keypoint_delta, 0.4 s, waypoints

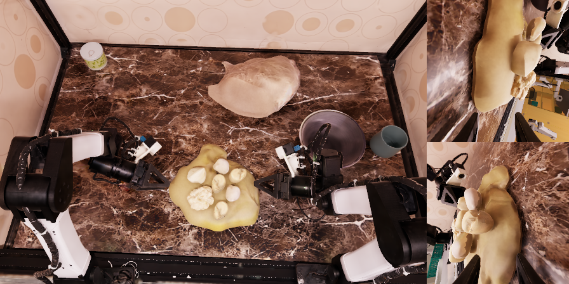R 137 824 255, -89 41 22, 46 81 36, 43. L -138 822 250, 88 43 -21, 41 -90 -14, 41. Camera 866, 0 91 42, 100 0 0

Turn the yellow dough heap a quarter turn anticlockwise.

R485498496501504501497497497 L515499500502494499500502500
